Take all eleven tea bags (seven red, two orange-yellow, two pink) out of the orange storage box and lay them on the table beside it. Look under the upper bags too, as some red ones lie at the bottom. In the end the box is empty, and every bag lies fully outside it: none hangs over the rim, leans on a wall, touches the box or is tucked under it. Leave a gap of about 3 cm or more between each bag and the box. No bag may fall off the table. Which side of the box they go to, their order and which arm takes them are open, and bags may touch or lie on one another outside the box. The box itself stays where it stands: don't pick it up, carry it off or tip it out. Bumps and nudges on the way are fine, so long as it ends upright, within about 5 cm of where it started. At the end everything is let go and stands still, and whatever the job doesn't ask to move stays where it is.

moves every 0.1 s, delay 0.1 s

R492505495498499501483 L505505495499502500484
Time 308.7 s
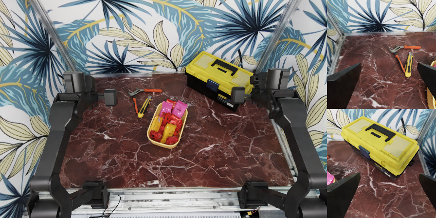C556 R584648368501564577600500499086 L433647368502564577600499498085

R485509490497497502484 L510508490498503499484
R469518480494494505500 L521516481495506499493
R459524473492492506500 L527522474494509499506
R448531467489490508500 L535530466492511498500
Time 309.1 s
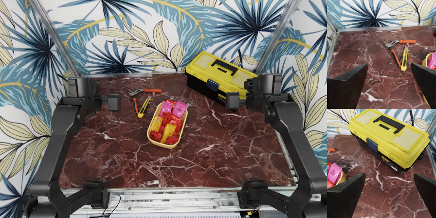C556 R573654361492570571600506506070 L440654361509569572599498490066

R445532464488490508500 L539532462491512498500
R442534462488489509500 L542534460490513498500
R442534462488489508500 L540534459490513498500
R447530465489490508500 L536529464491512498500
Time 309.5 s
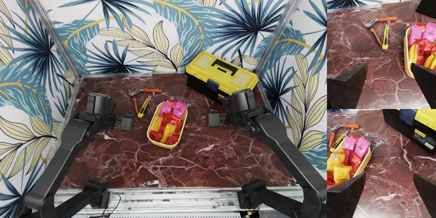C556 R550668346474578556597518519070 L456667345523577559596492473066

R451527468490491507500 L532526469492510498500
R465520477493494505500 L523518478495507498500
R475514483495495504500 L516513484497505499500
R489507493498498502500 L507506493
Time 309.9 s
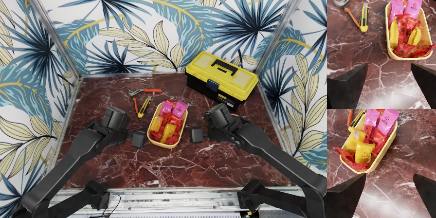C556 R535676335464581545593528525070 L466675335531581549592488463066

R496502498 L502501498
R499499500
hold
hold
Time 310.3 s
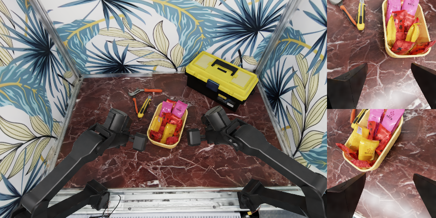C556 R534677334463581544592528526070 L466676334531582549592488463066

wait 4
L509504503501500501515
L517507507503500502515
L531514514506499504508
L541519520508499506500
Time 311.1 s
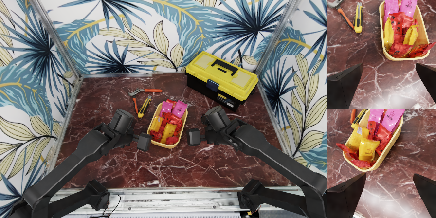C556 R534677334463581544592528526070 L471678336529581551592491462080

L545525521508499507500
L541528521508499507500
L526527515505500504500
L511523510
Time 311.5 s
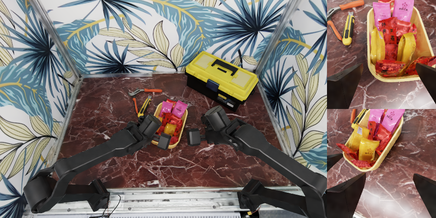C556 R534676334462581544592529526070 L488689344521576561593504462080

L502514505
L501505501
hold
hold
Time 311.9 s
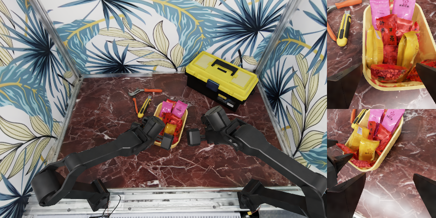C556 R534676334463581544592528526070 L489692345522577561592504462080

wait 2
L499509500
L500517501
L500520503
L501519504
L501512502
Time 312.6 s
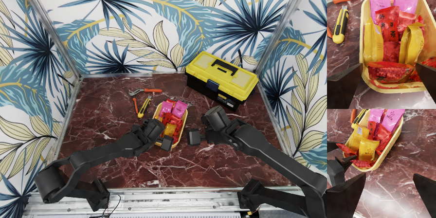C556 R534676334463581544592528526070 L489699346522577561593504462080

L500504501
hold
hold
L500500500500500500460
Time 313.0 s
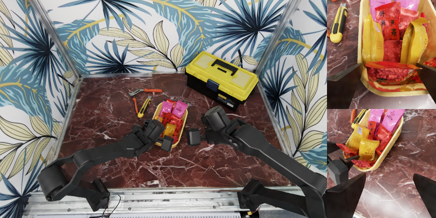C556 R534676334463581544592528526070 L489700347522576561592504462080

L500501500500500500460
L500501500499500500460
L500500500500500500460
L500501500500500500460
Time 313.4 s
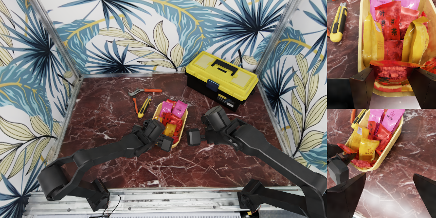C556 R534676334463581544592528526070 L489700347522577560593504462039

L500501500500500500461
L501500500500500500461
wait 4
L500490500
L500481501
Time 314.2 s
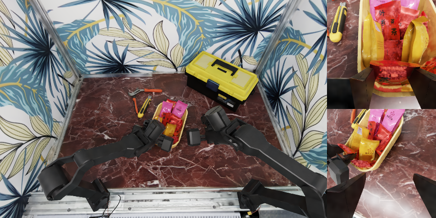C556 R534676334463581544592528526070 L489700347521577560592504462039

L500467500498499500490
L501459500495499500490
L488462493487498502490
L475471486480496503490
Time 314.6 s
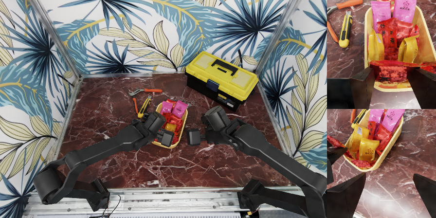C556 R534676334463581544592528526070 L488685346519582554593503463039

L460490478471494504490
L452506473464493505490
L451514473461492506490
L457512475461493506490
